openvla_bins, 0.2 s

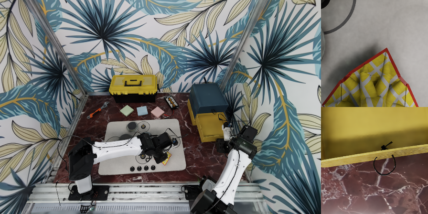R 327 199 750, 2 16 99, 100 4 -2, 51. L 12 273 804, 30 47 83, 44 71 -55, 18. Camera 888, 1 -62 -78

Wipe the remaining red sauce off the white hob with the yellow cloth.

128 128 128 128 128 128 141 127 134 135 129 127 128 30
